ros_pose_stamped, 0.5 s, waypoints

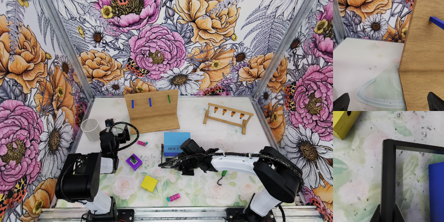R 214 8 37, 15 54 -83, 98 1 19, 14. L 397 319 120, 97 6 -24, 8 -99 7, 93. Camera -134 67 880, 65 -1 -76, -1 -100 0
right_pose: {position: {x: 0.2144, y: 0.0076, z: 0.0372}, orientation: {x: -0.653, y: -0.699, z: -0.260, w: 0.132}}
right_gripper: {position: 0.0139}
left_pose: {position: {x: 0.3974, y: 0.3193, z: 0.1205}, orientation: {x: 0.786, y: 0.053, z: 0.616, w: 0.006}}
left_gripper: {position: 0.0930}

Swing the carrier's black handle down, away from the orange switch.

right_pose: {position: {x: 0.2096, y: 0.0002, z: 0.0191}, orientation: {x: -0.668, y: -0.694, z: -0.239, w: 0.124}}
right_gripper: {position: 0.0120}
left_pose: {position: {x: 0.3975, y: 0.3193, z: 0.1205}, orientation: {x: 0.786, y: 0.053, z: 0.616, w: 0.005}}
